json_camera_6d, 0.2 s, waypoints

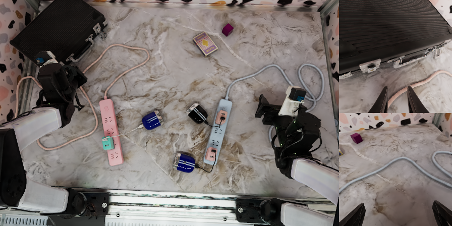R 361 -45 735, 9 -75 65, 99 11 0, 94. L -344 -154 770, -18 -64 75, 83 -50 -22, 26. Camera 769, -1 -23 -97
{"right": {"position": [0.361, -0.045, 0.735], "rotation": [0.071, -0.647, -0.759, 0.993, 0.115, -0.004], "gripper": 0.094}, "left": {"position": [-0.344, -0.154, 0.770], "rotation": [-0.519, -0.582, -0.626, 0.835, -0.503, -0.224], "gripper": 0.026}}

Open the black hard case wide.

{"right": {"position": [0.361, -0.045, 0.734], "rotation": [0.071, -0.647, -0.759, 0.993, 0.115, -0.004], "gripper": 0.094}, "left": {"position": [-0.349, -0.167, 0.783], "rotation": [-0.517, -0.582, -0.627, 0.836, -0.500, -0.226], "gripper": 0.026}}
